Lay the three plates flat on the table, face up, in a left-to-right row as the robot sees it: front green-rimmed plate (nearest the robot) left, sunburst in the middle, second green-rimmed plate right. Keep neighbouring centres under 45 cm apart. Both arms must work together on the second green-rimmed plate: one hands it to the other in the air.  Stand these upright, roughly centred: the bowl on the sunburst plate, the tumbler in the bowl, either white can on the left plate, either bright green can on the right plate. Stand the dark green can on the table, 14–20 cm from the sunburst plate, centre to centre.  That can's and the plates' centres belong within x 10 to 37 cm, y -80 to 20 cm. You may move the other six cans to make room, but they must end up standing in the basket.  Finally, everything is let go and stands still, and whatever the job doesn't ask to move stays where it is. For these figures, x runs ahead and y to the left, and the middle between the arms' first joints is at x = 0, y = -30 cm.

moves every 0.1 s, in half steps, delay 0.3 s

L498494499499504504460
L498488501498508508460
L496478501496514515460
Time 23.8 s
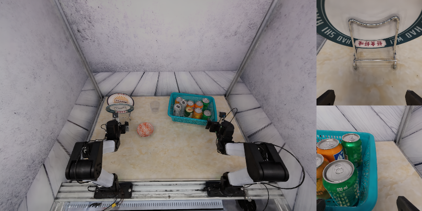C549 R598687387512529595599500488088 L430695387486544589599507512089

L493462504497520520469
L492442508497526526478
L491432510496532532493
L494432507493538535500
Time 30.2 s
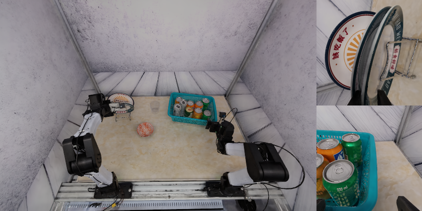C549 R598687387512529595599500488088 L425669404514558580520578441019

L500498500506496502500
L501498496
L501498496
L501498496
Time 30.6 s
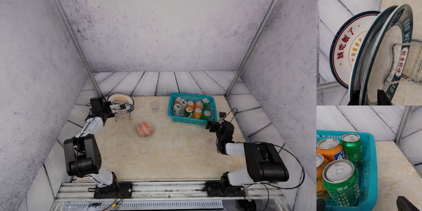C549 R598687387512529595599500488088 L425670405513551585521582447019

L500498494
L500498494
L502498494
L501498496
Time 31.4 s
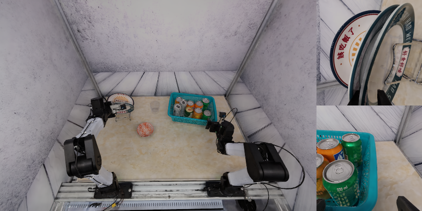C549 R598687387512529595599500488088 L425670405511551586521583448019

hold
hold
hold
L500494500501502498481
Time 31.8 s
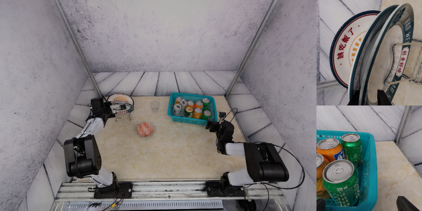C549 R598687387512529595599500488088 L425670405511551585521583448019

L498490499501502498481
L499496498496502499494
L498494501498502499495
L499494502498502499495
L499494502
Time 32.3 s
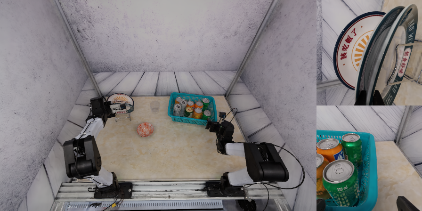C549 R598687387512529595599500488088 L425669404511550586522583449006

L501478502
L500462500498500499495
L501436498
L499410498
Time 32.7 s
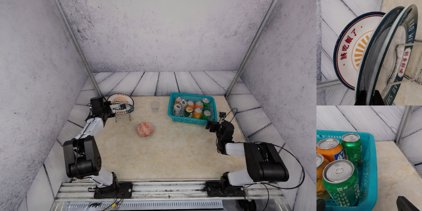C549 R598687387512529595599500488088 L425669404511551585522583448006

L497376497506498502495
L496348501512500503495
L496332499516498502495
L495334495516498502495
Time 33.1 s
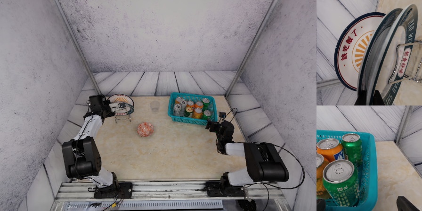C549 R598687387512529595599500488088 L425664402512558581523578441006

L493362471511490490495
L488386453505482481495
L489422447503480474495
L487442457503480474495
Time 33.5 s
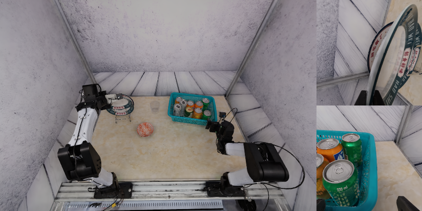C549 R598687387512529595599500488088 L425643401512555582524579444006

L485454471504482476495
L489458487509486482495
L491458494510490484495
L495456495514492487495
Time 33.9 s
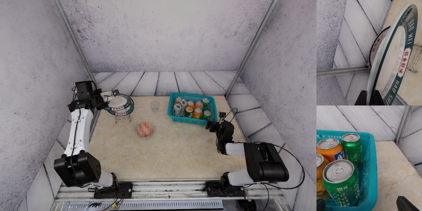C549 R598687387512529595599500488088 L425638392510559580539572442006

L493456494514492487495
L495458497514494487495
L496464499514494487495
L498470501512494487495
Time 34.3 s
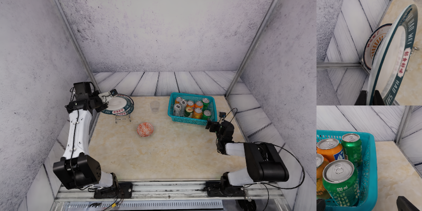C549 R598687387512529595599500488088 L424639389510561578547567442006

L499470504513496491495
L498468508514500493495
L497466510516500496495
L497466512517502498495
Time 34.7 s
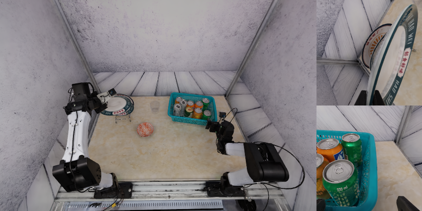C549 R598687387512529595599500488088 L424639387510562578553563443006

L499466512517502498495
L498464514516502500495
L498464514516502500495
L498468514514502502495
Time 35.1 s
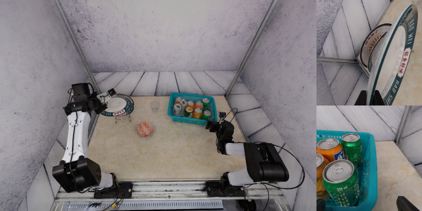C549 R598687387512529595599500488088 L424639387510562578555562443006

L497474512512502501495
L498482508508500502495
L499486504
L499492502
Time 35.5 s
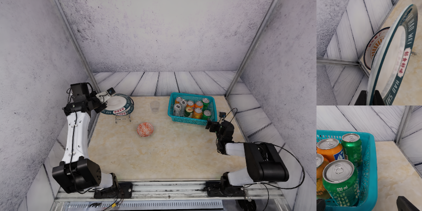C549 R598687387512529595599500488088 L424636388511558581554564446006

L500494500
L500494500
L500496500
hold
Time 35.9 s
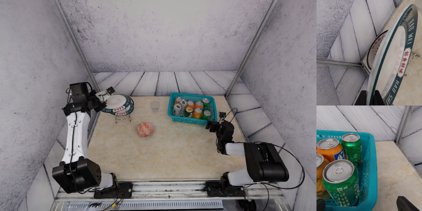C549 R598687387512529595599500488088 L423635388511557582554565447006

hold
hold
L498508493497496495495
L497514489494494490495
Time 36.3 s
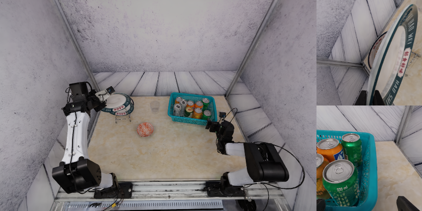C549 R598687387512529595599500488088 L423634389511556582554566448006

L499526479492490483495
L499542473488486476495
L500562463482482466495
L498574460478480459495
L501580459477478455495
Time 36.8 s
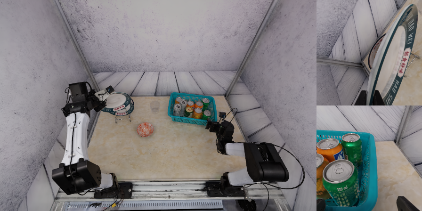C549 R598687387512529595599500488088 L424634387511555583559563450006

L506582456476478450495
L509582453477476448495
L510578453477476446495
L510578453477476446495
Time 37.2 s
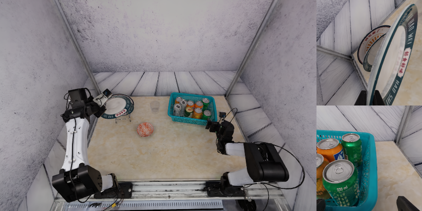C549 R598687387512529595599500488088 L422642380511560579575547454006

L510578453478478444495
L512580454478478444495
L515580452476478444495
L517580453478478444495
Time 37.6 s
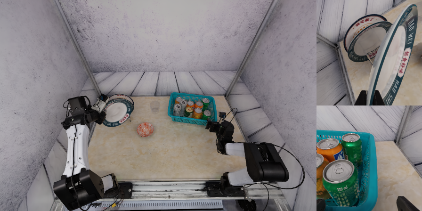C549 R598687387512529595599500488088 L422651374514564576589525463006

L517578451478478444495
L518578449476478444495
L518576449478480444495
L520576447478480442495
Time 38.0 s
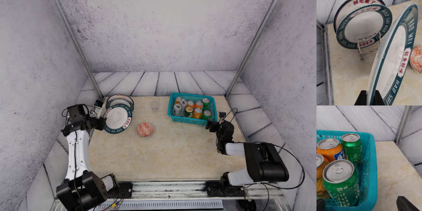C549 R598687387512529595599500488088 L421660367518566573597501475006

L525578445476480442495
L527576447477480440495
L529574446477480440495
L530574444477480438495
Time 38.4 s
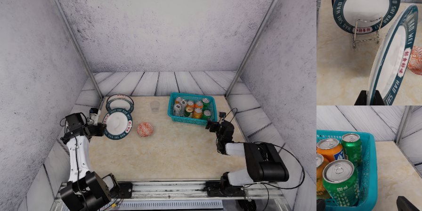C549 R598687387512529595599500488088 L420669360522568570597479490006

L533574445477480438495
L535572445479480439495
L537570446480480437495
L539568446482480437495
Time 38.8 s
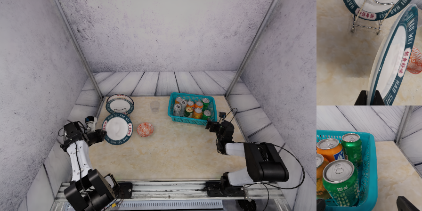C549 R598687387512529595599500488088 L419678353526568568590458507006

L541568447482478435495
L545570448480478435495
L544570450481478433495
L546568452480478435495
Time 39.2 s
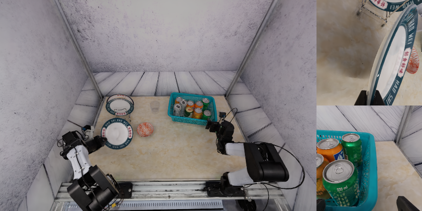C549 R598687387512529595599500488088 L419687347530567568578441523006

L548566453482478435495
L551562456484480438495
L552560460487482441495
L550562468489486449495
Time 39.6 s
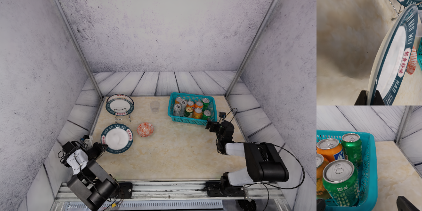C549 R598687387512529595599500488088 L420697340535566566559429540006

L550566474493490457495
L546562481497496464495
L543556487499498471495
L540542490502500476495
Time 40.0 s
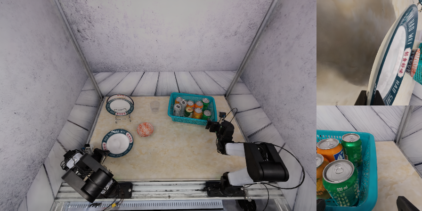C549 R598687387512529595599500488088 L421707336538565565543425550006

L539534492506500479495
L542520490504500476495
L543516485500500477495
L543512480497502481495
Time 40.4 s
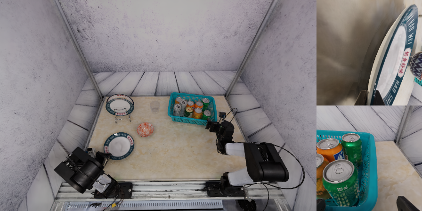C549 R598687387512529595599500488088 L422715336540564566540423550006

L543512478495502478495
L547508479494502478514
L549504480494502478511
L548496484493502480516
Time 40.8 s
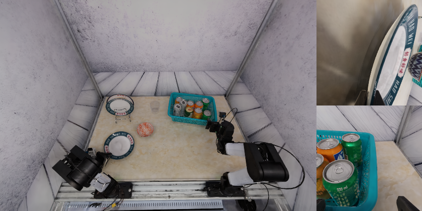C549 R598687387512529595599500488088 L421715337540562568540422548006

L543488487494502482507
L533488476493500481505
L527492462493502480500
L517482451493502480500
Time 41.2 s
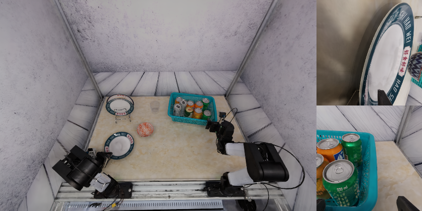C549 R598687387512529595599500488088 L422715337540561568539421548023

L510468447494504482500
L521450454494508484500
L534442457493510481500
L545446464491512481500
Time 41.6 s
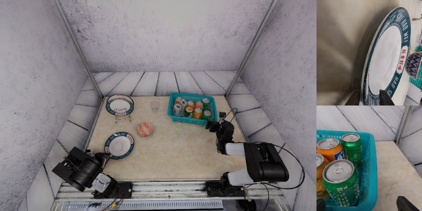C549 R598687387512529595599500488088 L418712333538561570537421549024

L546456467491510479500
L547476471489508478500
L546490475489506478500
L541496480491506481500
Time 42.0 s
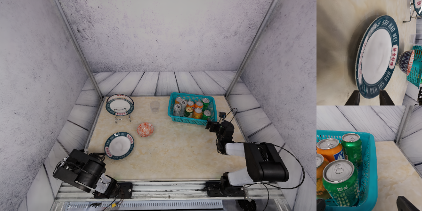C549 R598687387512529595599500488088 L416703331539560570539421547024

L536498483490506483500
L533500484492504485500
L531500484492504485500
L529500485492504485500
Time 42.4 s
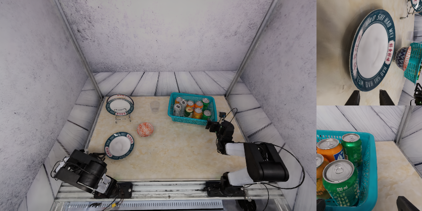C549 R598687387512529595599500488088 L418702330541559569537420547024

L524500488493502488500
L519500493494502490500
L512500495498500493500
L507502498
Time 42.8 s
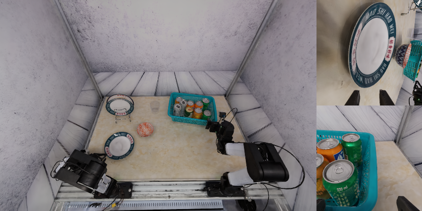C549 R598687387512529595599500488088 L421701328544560567535420549024

L504502499
L504502499
L502502499
hold
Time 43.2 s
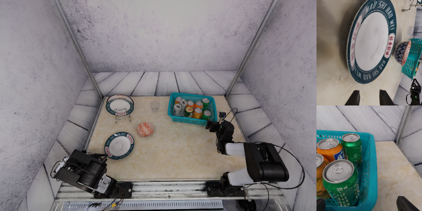C549 R598687387512529595599500488088 L422701328546560566534420549024

hold
hold
hold
hold
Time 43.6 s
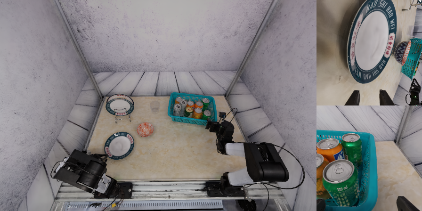C549 R598687387512529595599500488088 L422701328546559566533420550024

L497496510503504503500
L496492515504508507500
L492484529510514515500
L485476541515520521500
L474466557523524529500
L469458570528528534500
L471452577533530538500
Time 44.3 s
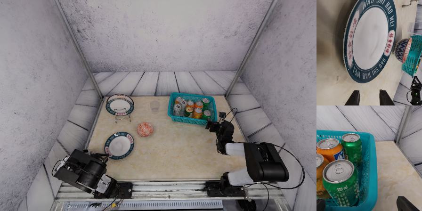C549 R598687387512529595599500488088 L423701329549560563538420547024

L473450580535532538500
L472448582535532538500
L472448583537534539500
L473448584537534539500
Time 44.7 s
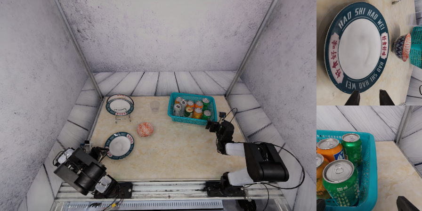C549 R598687387512529595599500488088 L421697337550561561554423533024

L475450585537534539500
L477448585537534539500
L477448587537536539500
L477448587537536541500
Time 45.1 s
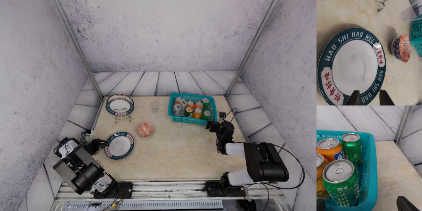C549 R598687387512529595599500488088 L419691348551562560573432509024

L477450585538536543500
L478450583538536543500
L478452583536536545500
L477454585535536547500
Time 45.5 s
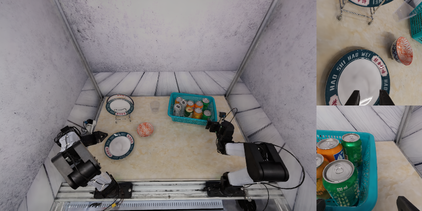C549 R598687387512529595599500488088 L417685360552561560582445486024

L479454586535536547500
L480454584535536547500
L480454584535536547500
L482454582536536545500
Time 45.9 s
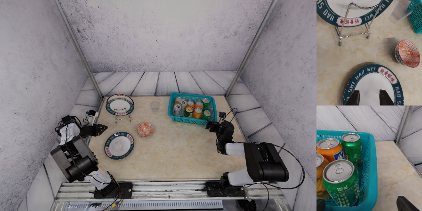C549 R598687387512529595599500488088 L415680370551562559586463464024

L485456581536536545500
L485456581534536544500
L487454579534536544500
L489454580534536544500
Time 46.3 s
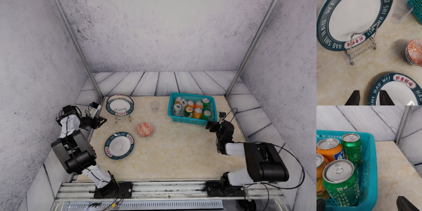C549 R598687387512529595599500488088 L412674382550563560583487445024

L490454576534534542500
L493466556527524532500
L494470552523522529500
L495472548522520527500
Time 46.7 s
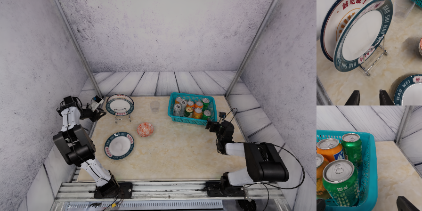C549 R598687387512529595599500488088 L410669393548564560572510431024

L494468552522520527500
L497474541519516522500
L499476535516514519500
L499478533514512516500
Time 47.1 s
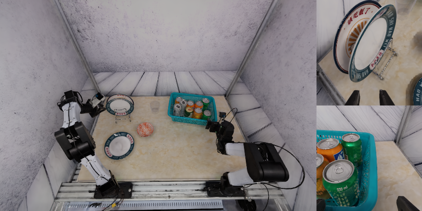C549 R598687387512529595599500488088 L409666399547564561562524426024

L498478537514510516500
L501478535514510516500
L500480531513508514500
L500478531513508512500
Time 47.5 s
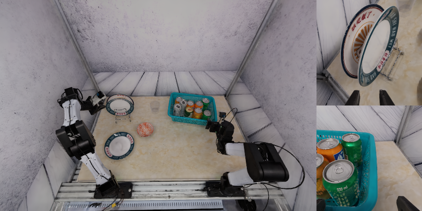C549 R598687387512529595599500488088 L409664402547564561556531423024

L498480531513508512500
L500480531513506512500
L502482525512506509500
L503484521510504509500
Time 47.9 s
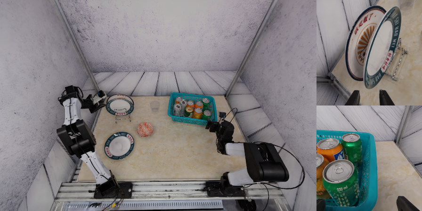C549 R598687387512529595599500488088 L408663404546564561552536422024

L501484521509502506500
L501484521509502506500
L501484521509502505500
L502486517507500504500
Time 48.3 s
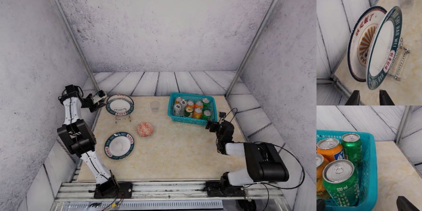C549 R598687387512529595599500488088 L409663405546565561550538422024

L499490512505500503500
L498494508
L497496505
hold
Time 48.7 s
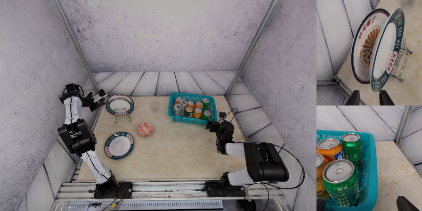C549 R598687387512529595599500488088 L409662407546564562548541422024

hold
hold
hold
hold
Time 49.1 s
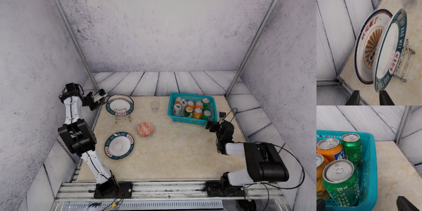C549 R598687387512529595599500488088 L409661407545564563548542423024

R488486497502496499460 L507510504502500499500
R479474494503492497460 L514520508506500500500
R459458491505486495474 L521528508508500500500
R442446491508480494495 L524524504508500500500
R431450494506478493500 L514494504512498503500
R431456496503478495500 L506470502514498504500
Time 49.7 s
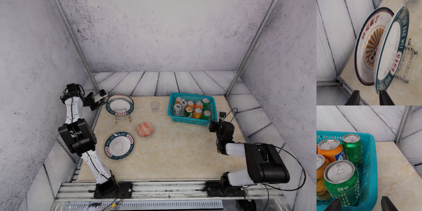C549 R596684387510527596599500490047 L410667409546563562548541423024

R429460502502476494500 L503462497514498504500
R429458504501476496500 L504466493510498503500
R426458505501476496500 L512484501506500502500
R424460505503476497500 L520498511
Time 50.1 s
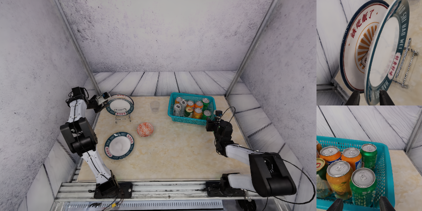C549 R585677386499524597600498501044 L411669410545562564548544424024

R425462503502476499500 L526508519
R425462503502476499500 L525518523
R424458505502476499500 L515518514
R422456504504476499500 L502518507
